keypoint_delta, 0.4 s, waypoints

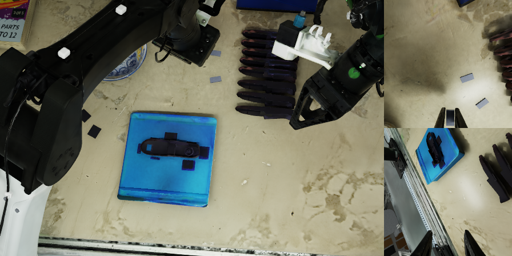R 135 721 251, -56 76 -33, 51 63 58, 39. L -34 815 404, 11 98 14, 85 -2 -53, 9. Camera 860, -4 95 31, 100 4 0

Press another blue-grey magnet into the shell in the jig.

R500500500502503503497497497 L475470359496495536506496515
